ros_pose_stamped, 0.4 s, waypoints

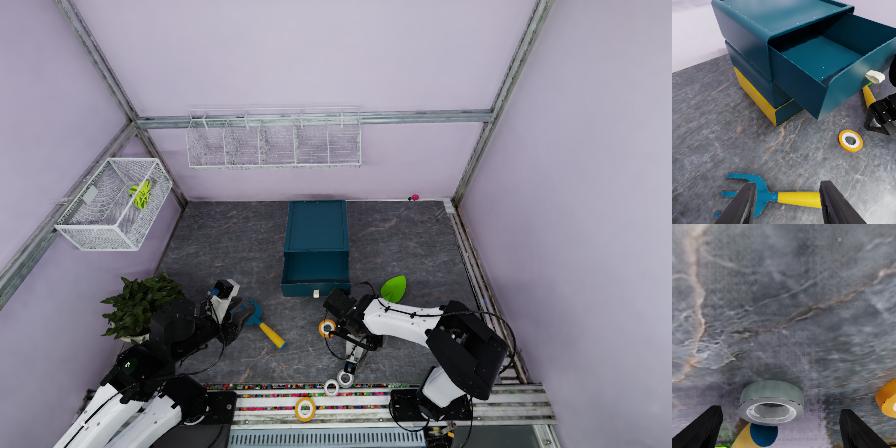R 189 -129 22, 21 -5 -98, 29 96 1, 84. L 193 168 208, 69 -54 -48, -61 -79 1, 45. Camera -115 -65 899, 64 0 -77, -1 -100 -1
right_pose: {position: {x: 0.1894, y: -0.1293, z: 0.0223}, orientation: {x: 0.146, y: 0.983, z: -0.010, w: 0.110}}
right_gripper: {position: 0.0836}
left_pose: {position: {x: 0.1932, y: 0.1682, z: 0.2076}, orientation: {x: 0.816, y: -0.274, z: 0.481, w: 0.167}}
left_gripper: {position: 0.0449}

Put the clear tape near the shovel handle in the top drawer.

right_pose: {position: {x: 0.1873, y: -0.1342, z: 0.0175}, orientation: {x: 0.150, y: 0.983, z: -0.020, w: 0.106}}
right_gripper: {position: 0.0839}
left_pose: {position: {x: 0.1932, y: 0.1682, z: 0.2074}, orientation: {x: 0.816, y: -0.274, z: 0.481, w: 0.167}}
left_gripper: {position: 0.0458}
